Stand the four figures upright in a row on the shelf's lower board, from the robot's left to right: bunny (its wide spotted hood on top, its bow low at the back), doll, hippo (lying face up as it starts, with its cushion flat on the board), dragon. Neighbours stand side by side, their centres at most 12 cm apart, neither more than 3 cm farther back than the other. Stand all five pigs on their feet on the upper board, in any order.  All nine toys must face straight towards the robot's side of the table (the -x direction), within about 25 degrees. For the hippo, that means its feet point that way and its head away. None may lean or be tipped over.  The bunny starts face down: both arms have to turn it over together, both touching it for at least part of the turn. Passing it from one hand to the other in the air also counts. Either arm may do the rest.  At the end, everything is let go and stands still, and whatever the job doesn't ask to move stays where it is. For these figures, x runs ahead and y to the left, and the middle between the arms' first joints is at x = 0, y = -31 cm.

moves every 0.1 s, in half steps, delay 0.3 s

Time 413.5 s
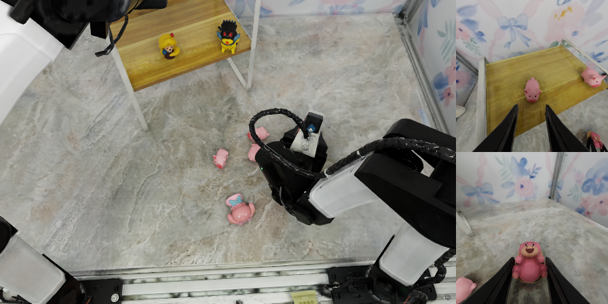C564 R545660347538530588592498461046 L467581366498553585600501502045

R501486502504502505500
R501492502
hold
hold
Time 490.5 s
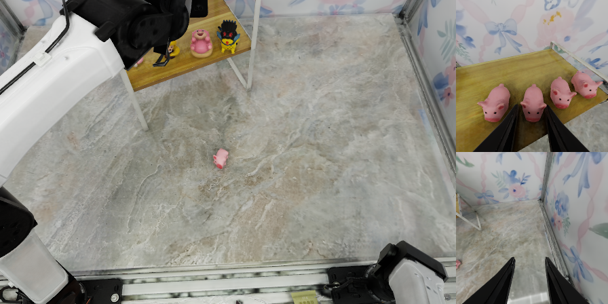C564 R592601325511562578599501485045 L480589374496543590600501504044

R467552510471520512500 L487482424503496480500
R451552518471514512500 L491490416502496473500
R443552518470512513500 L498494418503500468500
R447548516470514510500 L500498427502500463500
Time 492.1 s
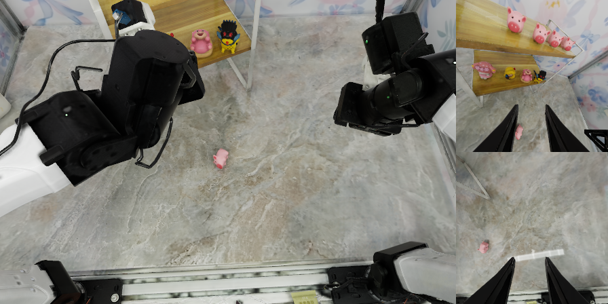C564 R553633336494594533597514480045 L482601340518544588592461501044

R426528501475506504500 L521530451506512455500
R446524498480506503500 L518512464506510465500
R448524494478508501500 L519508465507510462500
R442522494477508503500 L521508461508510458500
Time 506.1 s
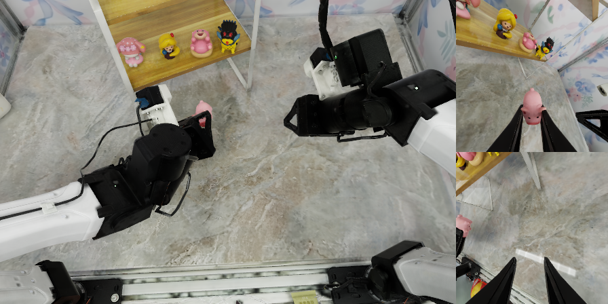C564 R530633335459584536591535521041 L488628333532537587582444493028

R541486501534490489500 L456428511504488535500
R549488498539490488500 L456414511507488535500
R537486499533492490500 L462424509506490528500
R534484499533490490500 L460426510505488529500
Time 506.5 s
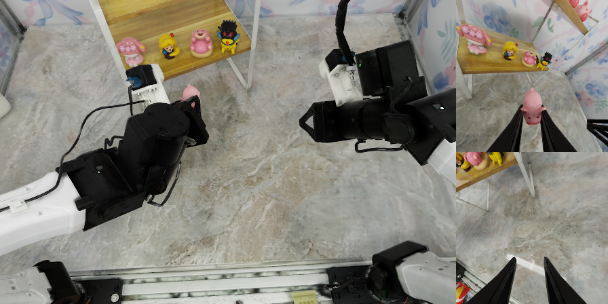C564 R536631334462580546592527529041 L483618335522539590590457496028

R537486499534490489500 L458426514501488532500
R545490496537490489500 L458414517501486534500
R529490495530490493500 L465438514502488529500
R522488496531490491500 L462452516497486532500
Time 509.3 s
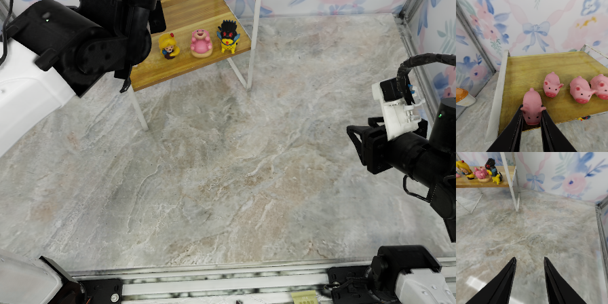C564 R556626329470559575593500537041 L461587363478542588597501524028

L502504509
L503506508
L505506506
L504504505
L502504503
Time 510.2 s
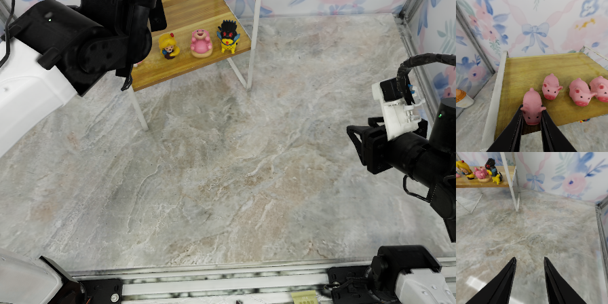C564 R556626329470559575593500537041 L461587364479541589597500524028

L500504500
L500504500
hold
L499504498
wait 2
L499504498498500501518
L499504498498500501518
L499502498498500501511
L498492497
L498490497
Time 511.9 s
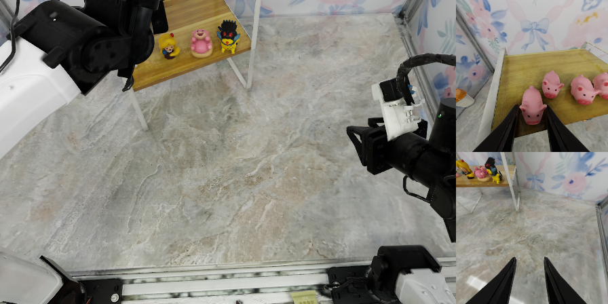C564 R556627329470559575593500537041 L461589364478543588597502523045

L517462427511504494500
L516460438514504492500
L507468457514502492500
L503478465508498494500
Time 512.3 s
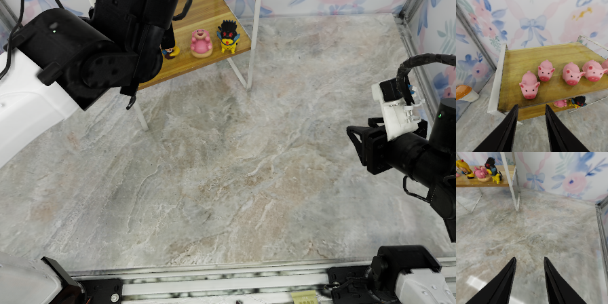C564 R556627329470559575593500537041 L465588355479544587598504521045

L499488468505496496500
L497490467505494496500
L495488466505494496500
L490488467505494496500
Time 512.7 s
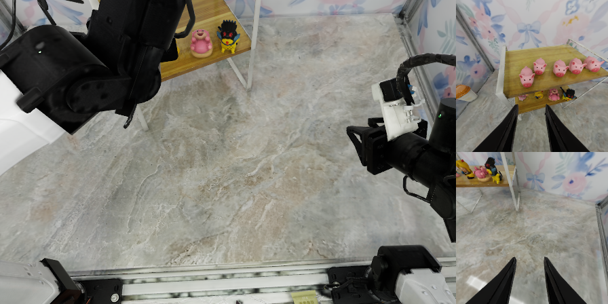C564 R556627329470559575593500537041 L468585348483542589598502518045

L488486471505494496500
L488484474503490498500
L486480475503488498500
L489478478503490498500
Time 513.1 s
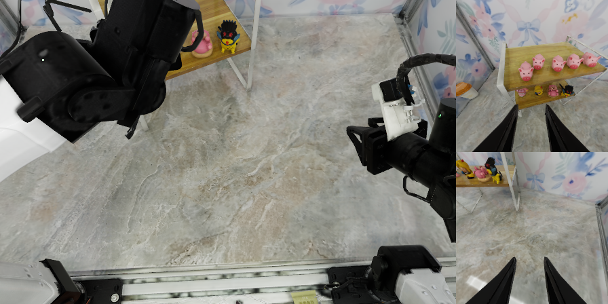C564 R556627329470559575593500537041 L469586345482542589598503518045

L492478486505492496500
L494486492503492498500
L498488494503494498500
L499486496505496496500
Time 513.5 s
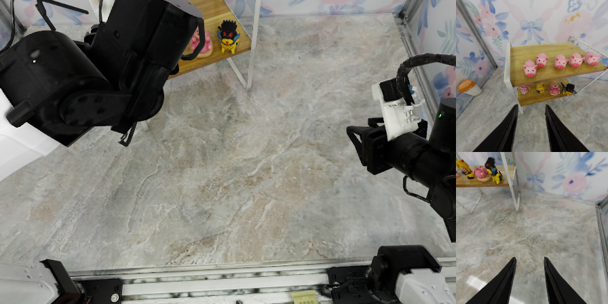C564 R556627329470559575593500537041 L467585342480543588598503521045

L500486497506496498500
L500486497506496498500
L499488498
L500492500
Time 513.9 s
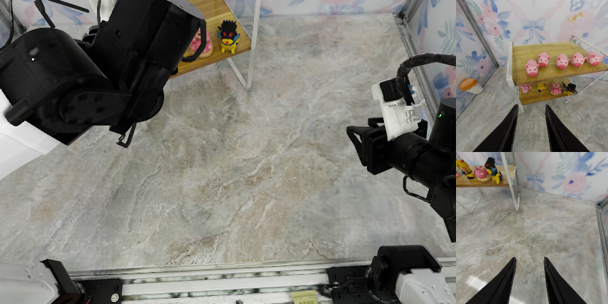C564 R556627329470559575593500537041 L467585341479543588597503522045

hold
hold
hold
hold
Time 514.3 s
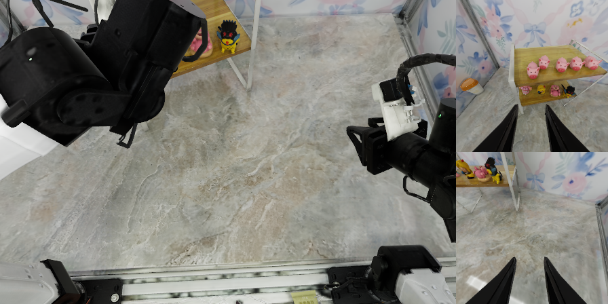C564 R556627329470559575593500537041 L467583341478541588597501524045

hold
hold
hold
hold
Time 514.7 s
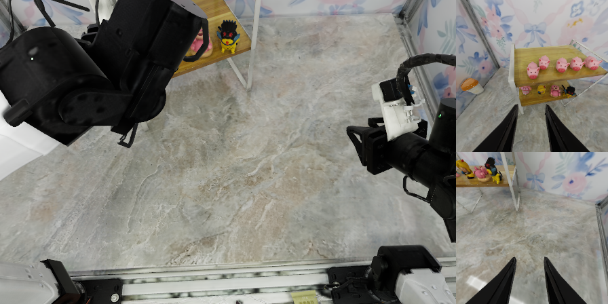C564 R556627329470559575593500537041 L467583341478541588597501524045

hold
hold
hold
hold
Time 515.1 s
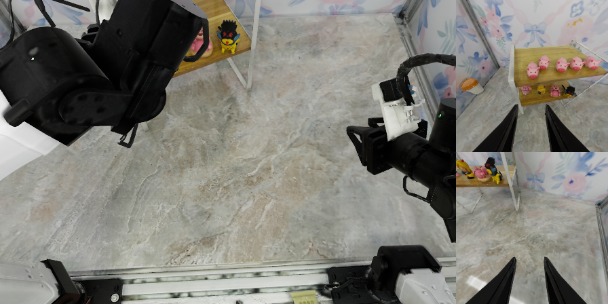C564 R556627329470559575593500537041 L467583341478541588597501524045

hold
hold
hold
hold
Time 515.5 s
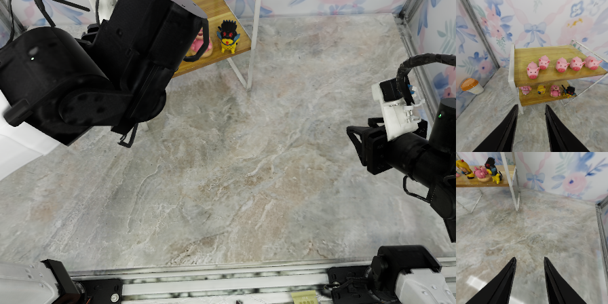C564 R556627329470559575593500537041 L467583341478541588597501524045

done
